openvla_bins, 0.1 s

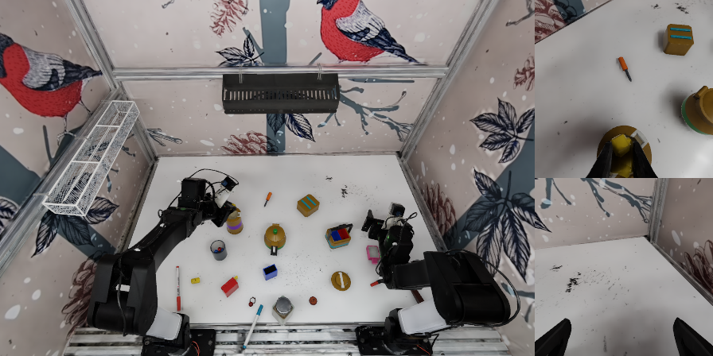R 403 133 907, 24 -56 79, 97 20 -16, 91. L -124 99 891, 52 0 85, 71 55 -44, 18. Camera 883, -1 -64 -77

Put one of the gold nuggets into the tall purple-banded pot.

128 128 128 128 128 128 255 128 129 128 127 128 128 35
